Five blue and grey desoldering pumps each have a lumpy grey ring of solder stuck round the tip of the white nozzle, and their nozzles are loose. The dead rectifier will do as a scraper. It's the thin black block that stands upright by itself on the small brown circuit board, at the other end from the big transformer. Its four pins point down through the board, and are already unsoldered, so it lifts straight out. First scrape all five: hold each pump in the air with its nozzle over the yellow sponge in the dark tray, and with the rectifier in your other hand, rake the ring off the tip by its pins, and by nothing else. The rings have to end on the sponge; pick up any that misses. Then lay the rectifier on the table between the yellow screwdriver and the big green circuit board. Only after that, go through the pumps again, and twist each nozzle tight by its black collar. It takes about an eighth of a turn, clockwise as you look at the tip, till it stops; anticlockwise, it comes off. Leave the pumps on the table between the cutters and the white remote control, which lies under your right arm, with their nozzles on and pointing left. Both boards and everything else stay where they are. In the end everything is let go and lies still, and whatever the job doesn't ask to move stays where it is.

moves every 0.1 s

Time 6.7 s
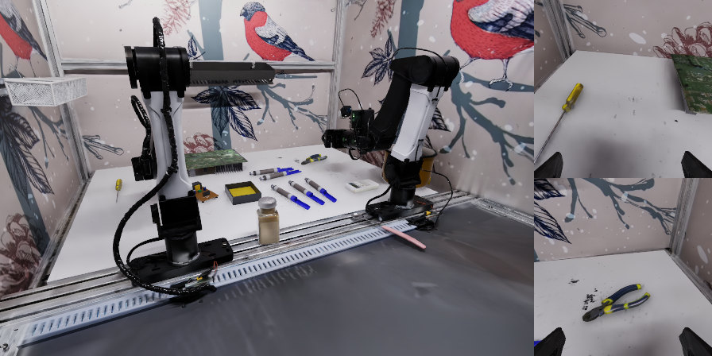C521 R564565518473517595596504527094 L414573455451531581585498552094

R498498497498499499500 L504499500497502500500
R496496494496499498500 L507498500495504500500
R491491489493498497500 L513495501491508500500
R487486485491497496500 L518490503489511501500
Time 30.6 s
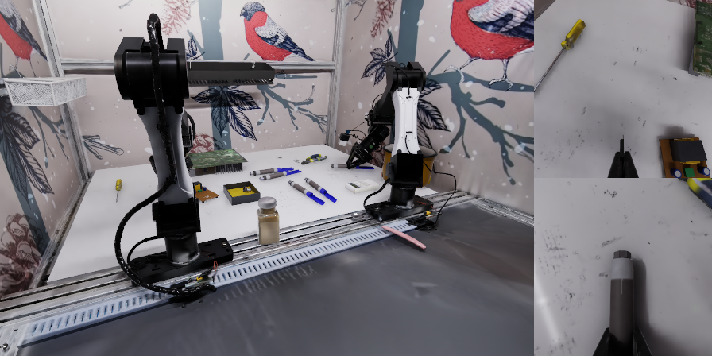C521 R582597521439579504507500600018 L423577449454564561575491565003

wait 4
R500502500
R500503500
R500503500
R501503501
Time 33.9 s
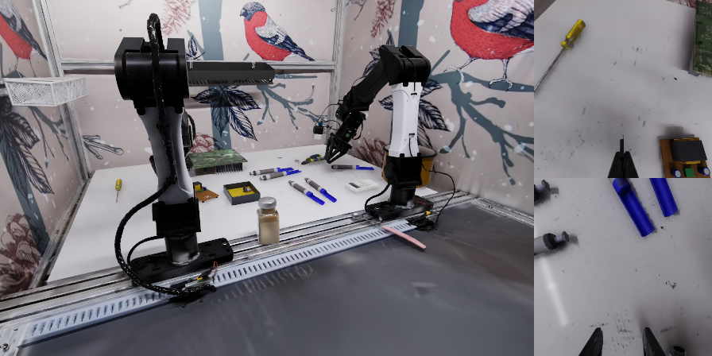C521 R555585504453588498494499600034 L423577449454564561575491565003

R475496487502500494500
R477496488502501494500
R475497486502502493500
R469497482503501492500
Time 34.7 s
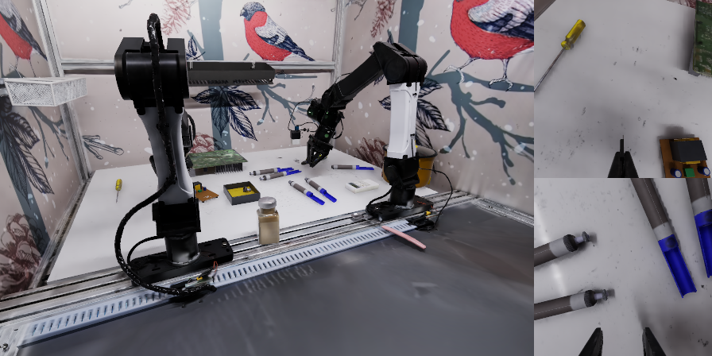C521 R537584492465594496486499599034 L423577449454564561575491565003

R472493489503500495500
R473493493503502495500
R472496491502502494500
R466499485502501492500
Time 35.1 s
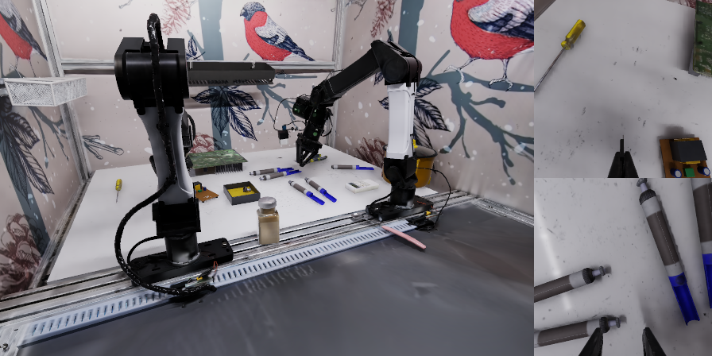C521 R527582487469595498483497599034 L423577449454564561575491565003

R473500487501500494500
R475501488501501493500
R474500488501501492500
R466499485502500491500
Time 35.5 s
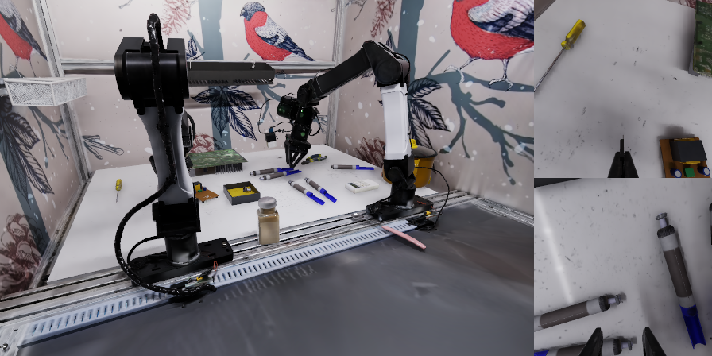C521 R518581481475597497480498598034 L423577449454564561575491565003

R473500486502500494500
R475501486501501493500
R475501486501501492500
R466500484502500491500
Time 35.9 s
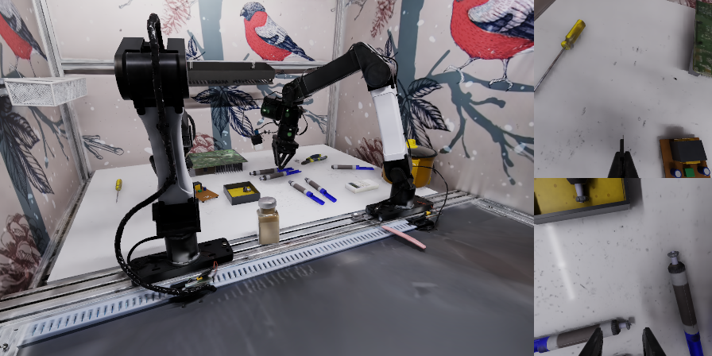C521 R508581475481598497477498597034 L423577449454564561575491565003

R472501484502499493500
R475501483501499492500
R475502484501500491500
R467501482502499491500
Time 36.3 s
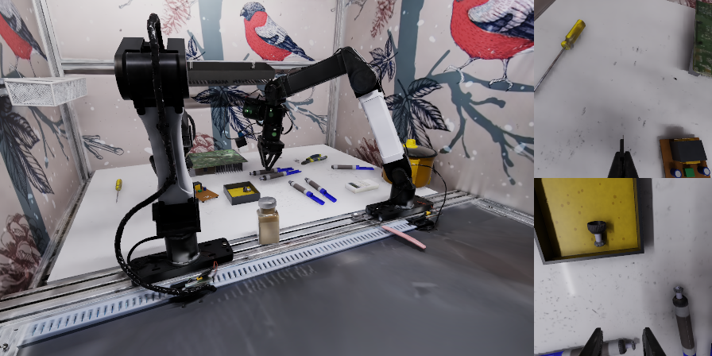C521 R497580470487599498473498596034 L423577449454564561575491565003

R477503484501500492500
R480505482501499491500
R482505485501500490500
R477505485502499491500
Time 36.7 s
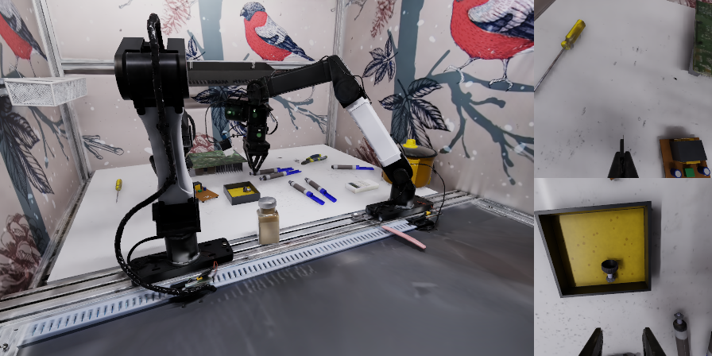C521 R487579464492600499470499595034 L423577449454564561575491565003

R485507487501500492500
R493511487501500492500
R496512491501500493500
R493513494501500494500
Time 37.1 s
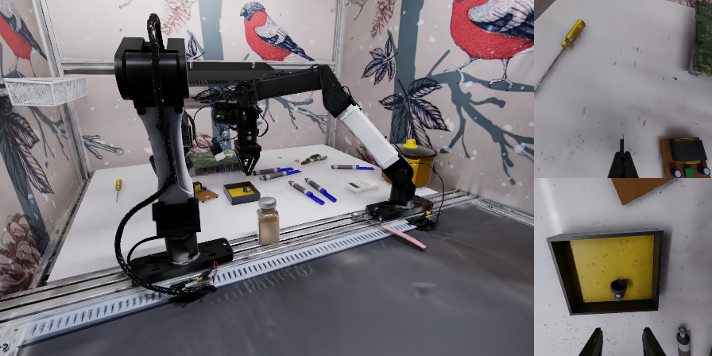C521 R483581460497600499469500595034 L423577449454564561575492565003

R492513494501500495500
R495511495501500496500
R499511497501500497500
R500512498
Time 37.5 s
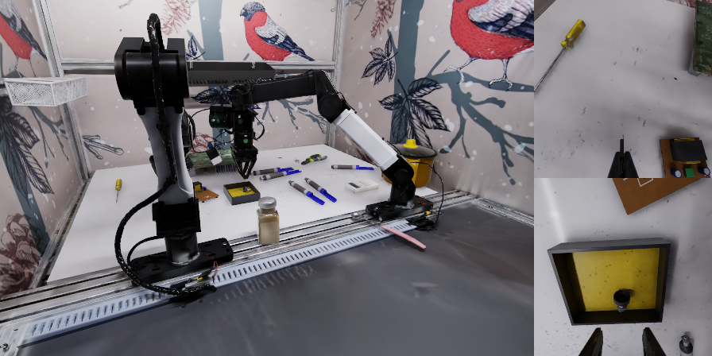C521 R481583459499600499468501595034 L423577449454564561575492565003

R499514499
R499517499
R499518499
R498515499
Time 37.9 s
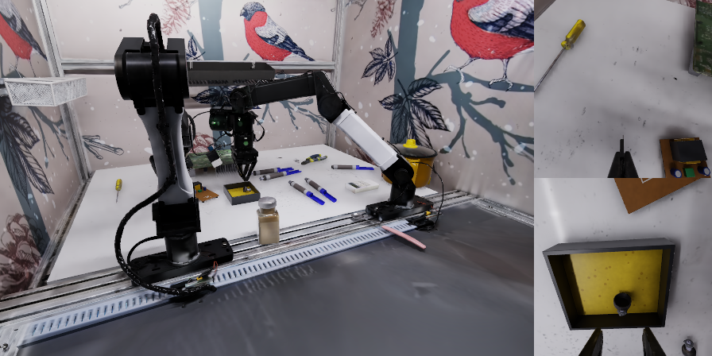C521 R481585459499600499468501595034 L423577449454564561575492565003

R498512499
R498510499
R499510499
R499510499
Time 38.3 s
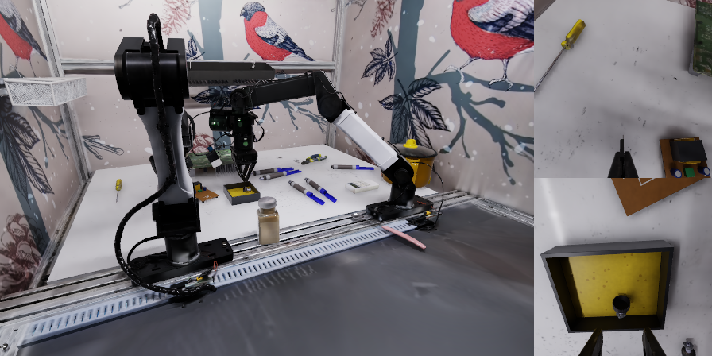C521 R481585459499600499468501595034 L423577449454564561575492565003

R500510499
R500510499
R500508499
R500505500
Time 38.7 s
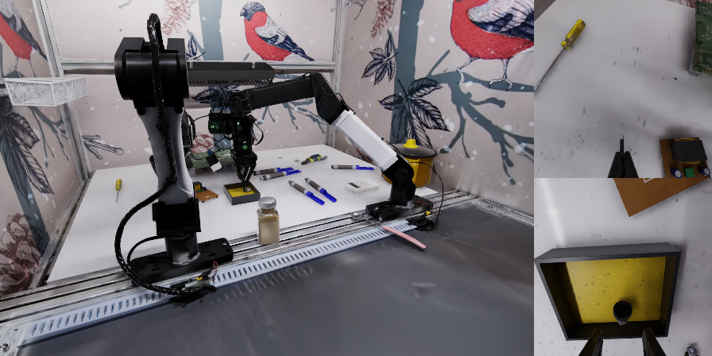C521 R481588459500600500468500595034 L423577449454564561575492565003

hold
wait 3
R501501500
R502504500
R503508501
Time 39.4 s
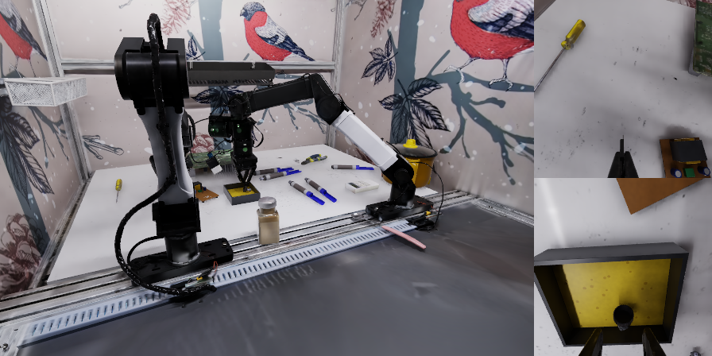C521 R482590459502600500468501595034 L423577449454564561575492565003

R502508502
R499503502
R497500503
R496498504501500503500
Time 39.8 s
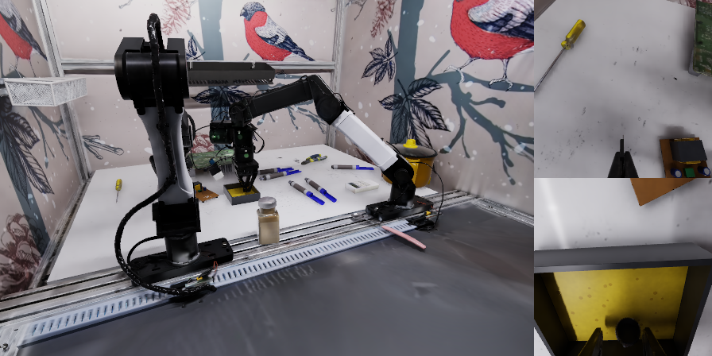C521 R483594458503600499468502595034 L423577449454564561575492565003

R497499503
R498498503
R499501503
R499503503
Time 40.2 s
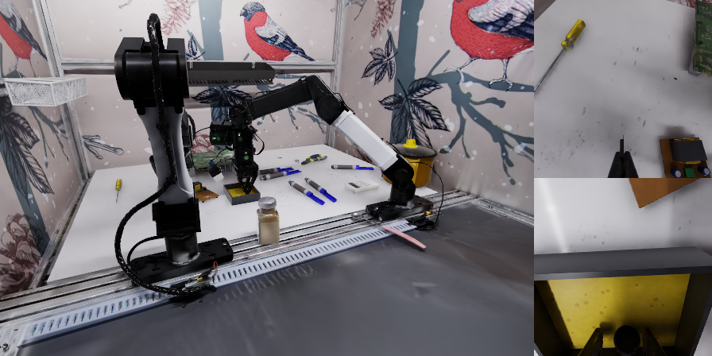C521 R482596458502600500468501595034 L423577449454564561575492565003

R499501503
R498499503
R499497503
R499496503
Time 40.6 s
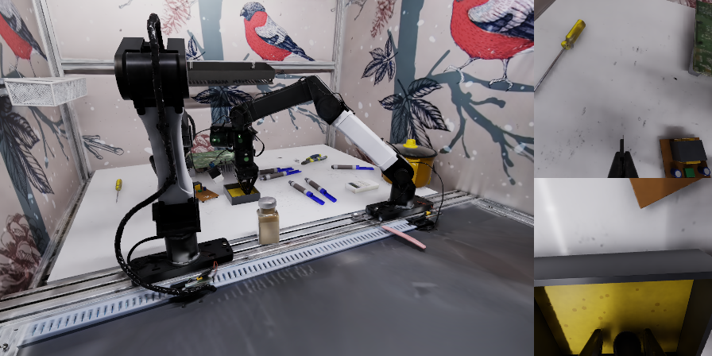C521 R482597458502600500468501595034 L423577449454564561575492565003

R499496503
R499496503
R499496503
R499496502
R498496501
R498496501
R499496501
R500496500
R500496500
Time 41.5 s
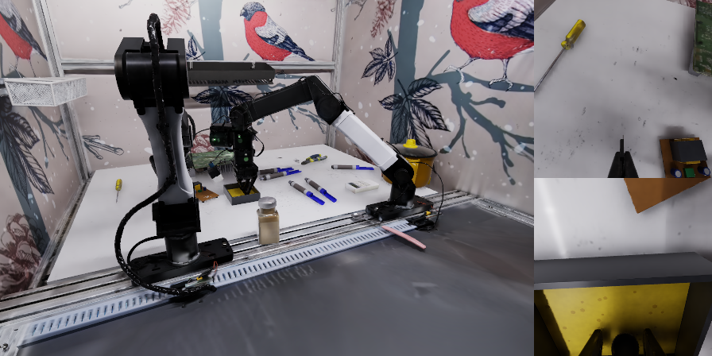C521 R482597459501600500468500595034 L423577449454564561575492565003

R500496500
R501496500
R500496500
R501497500
R500497500
R500497500
R501497500
R500498500
hold
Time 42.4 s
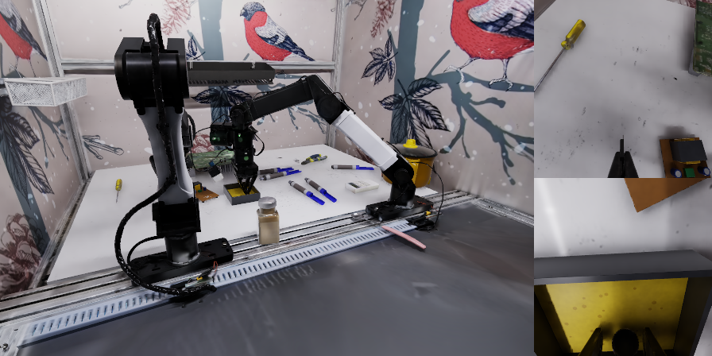C521 R482596459501600500468500595034 L423577449454564561575492565003

hold
hold
hold
R499500500500500501495
R499500500500500501495
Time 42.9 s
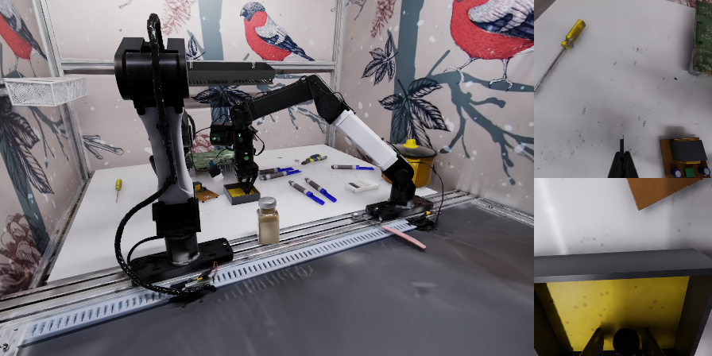C521 R482596458501600500468501595031 L423577449454564561575492565003

R499500500500500501490
R499500500500500501490
R499500500500500501490
R500501500500500500490
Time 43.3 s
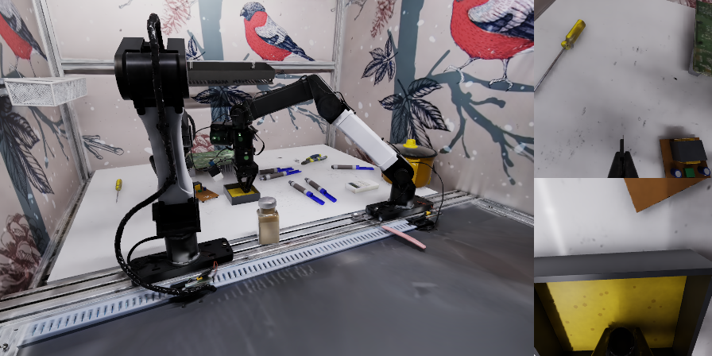C521 R482595459501600500468500595019 L423577449454564561575492565003

R500501499500500500491
R500501500500500500491
R501502500500500500495
R501501500500501500495
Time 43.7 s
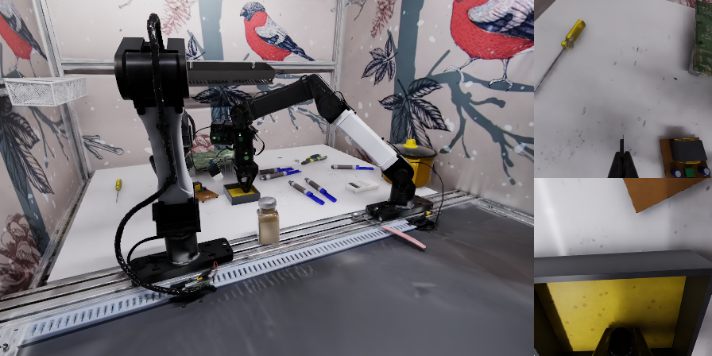C521 R482595459500600500468500595018 L423577449454564561575492565003

R500497499500500500495
R500493499499500499505
R500485500
R500476500
